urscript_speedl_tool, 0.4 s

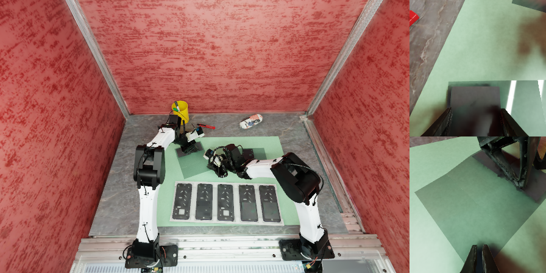R 12 865 471, -73 61 31, 39 -1 92, 4. L -66 852 588, 59 79 19, 33 -2 -94, 56. Camera 883, -1 79 61, 100 2 0

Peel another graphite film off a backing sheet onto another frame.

speedl(in_tool([0.038, 0.003, -0.020, 0.00, 0.01, -0.02]), a=5) # right
rq_move(244) # right
speedl(in_tool([0.037, 0.000, -0.045, 0.00, 0.00, -0.01]), a=5) # left
rq_move(114) # left
